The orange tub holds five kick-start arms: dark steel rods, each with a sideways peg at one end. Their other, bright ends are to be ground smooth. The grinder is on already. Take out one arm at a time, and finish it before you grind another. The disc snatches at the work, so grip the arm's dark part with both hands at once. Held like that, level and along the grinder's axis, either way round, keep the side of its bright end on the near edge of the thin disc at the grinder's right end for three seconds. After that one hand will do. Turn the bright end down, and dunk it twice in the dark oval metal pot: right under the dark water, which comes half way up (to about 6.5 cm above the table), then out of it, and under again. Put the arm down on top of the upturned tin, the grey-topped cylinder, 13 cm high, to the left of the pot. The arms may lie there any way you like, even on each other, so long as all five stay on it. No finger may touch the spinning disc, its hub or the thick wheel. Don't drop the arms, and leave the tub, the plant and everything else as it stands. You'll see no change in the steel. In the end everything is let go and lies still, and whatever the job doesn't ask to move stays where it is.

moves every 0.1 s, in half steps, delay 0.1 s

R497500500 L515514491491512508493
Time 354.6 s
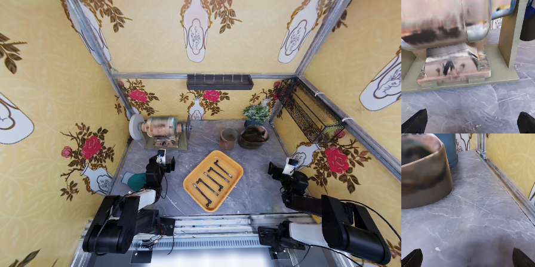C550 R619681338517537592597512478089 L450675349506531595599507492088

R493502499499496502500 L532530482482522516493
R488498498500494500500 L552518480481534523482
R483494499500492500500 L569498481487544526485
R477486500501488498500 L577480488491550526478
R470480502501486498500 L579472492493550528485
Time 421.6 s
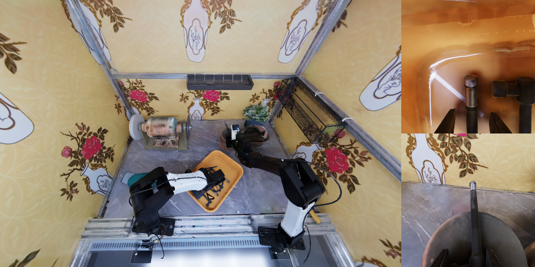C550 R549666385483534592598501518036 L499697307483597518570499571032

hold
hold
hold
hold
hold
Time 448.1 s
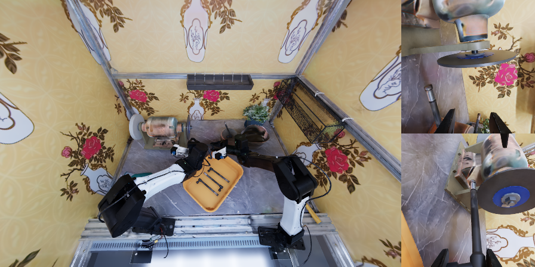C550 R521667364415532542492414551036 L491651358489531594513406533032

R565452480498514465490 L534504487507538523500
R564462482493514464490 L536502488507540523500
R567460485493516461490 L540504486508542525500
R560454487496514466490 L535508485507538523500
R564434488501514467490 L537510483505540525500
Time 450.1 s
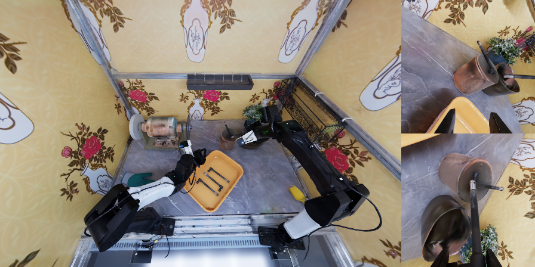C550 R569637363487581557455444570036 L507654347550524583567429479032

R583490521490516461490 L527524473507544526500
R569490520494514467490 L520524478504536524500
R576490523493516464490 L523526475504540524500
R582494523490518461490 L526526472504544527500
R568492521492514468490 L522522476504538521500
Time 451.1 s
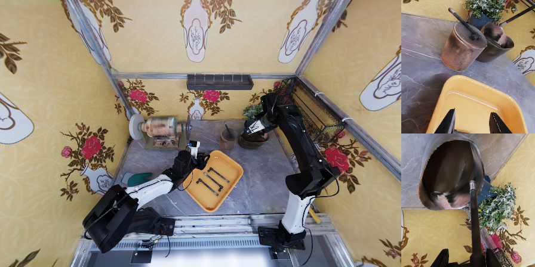C550 R590633376523580555453460578036 L512659341571533562569450447032

R529560537496502489490 L524516480504538521500
R525578539493502489490 L522520479504536521500
R521586538492500491490 L519524480501536521500
R518590538492500494490 L521526481501536521500
R518568532495500493490 L517520485499530517500
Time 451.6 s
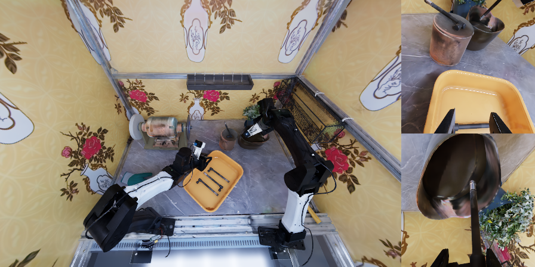C550 R593648381526583550452466581036 L515660339577539551563462433032

R519568528494500495490 L517520483499532517500
R518572525493498497490 L515520481499534517500
R518586522488498496490 L518520481499536520500
R515580520488498496490 L520520478501542524500
R511566514490498497490 L521524474501546527500
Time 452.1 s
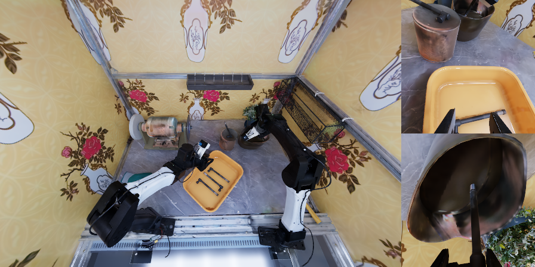C550 R596662384527585545452472583036 L518661337579546540555472421032

R509538505493498497490 L522526469502550530500
R508520496493498497490 L521530465502552530500
R509502486490500497490 L523526465502552530500
R509490476487500497490 L526522465501552527500
R510462475491500498490 L526518467500546523500
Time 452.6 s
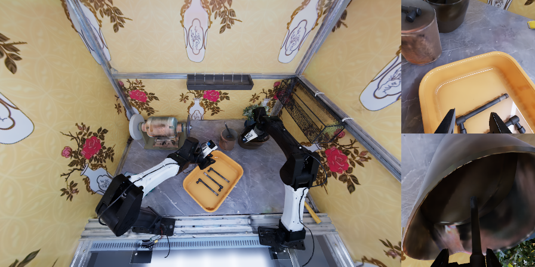C550 R596665383528587541452476584036 L521661336578558525538488408032

R508442481497500497490 L522518466498540519500
R505434484 L516520467495534516500
R507436485501500498490 L514520470491528514500
R505446484 L514516473490524510500
R507462482 L516514474491524508500
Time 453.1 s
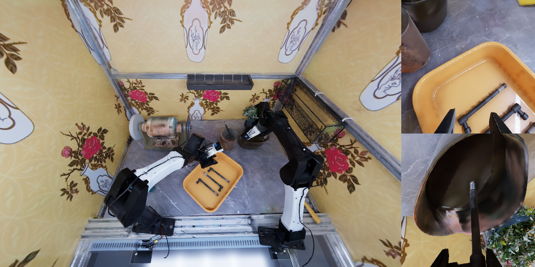C550 R596654382527586543452474584036 L524662335574565515524496403032

R507466482 L516514474491522508500
R506474487497500497490 L516512477491522508500
R506486487 L516512477491520505500
R506488489 L513514477491520505500
R505484491497500497490 L513514477489518507500
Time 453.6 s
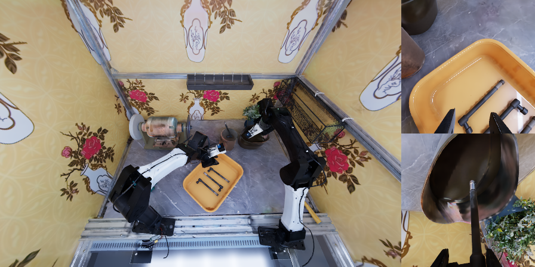C550 R596648381527586543452473583036 L526662334572569511515499401032

R505486494 L515512479489518507500
R506496492 L512510482489514504500
R505496494 L508512481487512503500
R505502497 L505514481487508503500
R504506498 L505514484487508500500
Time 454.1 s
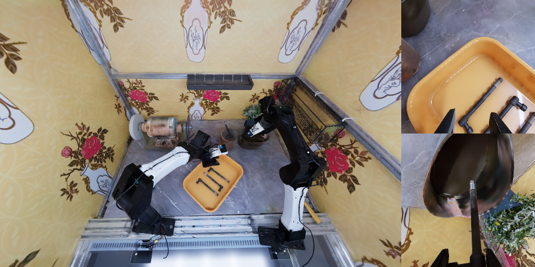C550 R596645380527586544452473583036 L527662333570571507510500401032

R504506498 L507510485487506500500
R504506498 L507508485488506498500
R504504498 L504502488491504498500
R504500498 L505498491496504499500
L504498495
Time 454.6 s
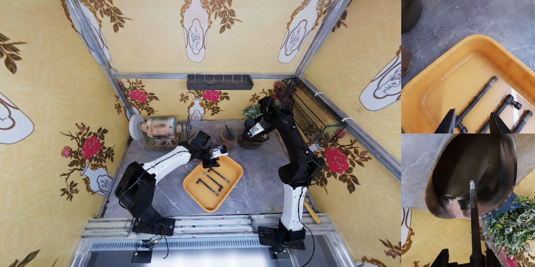C550 R597646380528586542452475584036 L527664331570571502508495400032

hold
hold
hold
hold
hold
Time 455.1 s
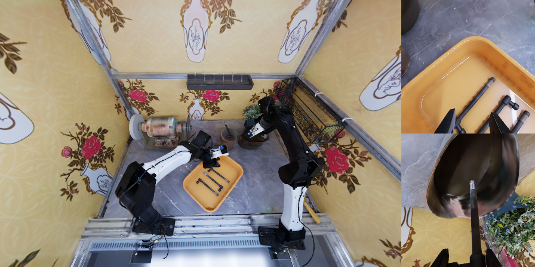C550 R597646380528586542452475584036 L528663331571571501507495400032

hold
hold
hold
hold
hold
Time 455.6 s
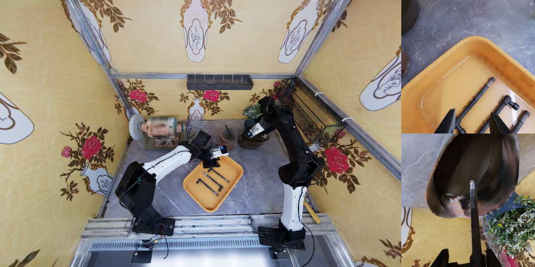C550 R597646380528586542451475584036 L528663331570571501507495400032

hold
hold
hold
hold
hold
